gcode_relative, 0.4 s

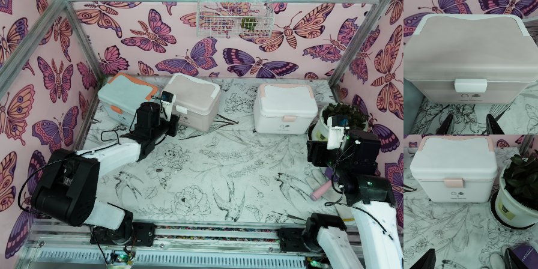R 242 -312 211, 82 0 -57, 1 -100 0, 70. L 389 163 151, 83 -33 -46, -37 -93 0, 30. Camera -161 37 842, 56 3 -83, 4 -100 -1

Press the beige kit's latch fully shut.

T2 G91 G1 X-49.1 Y23.9 Z36.9 A1.3 B3.3 C2.1 S53.8
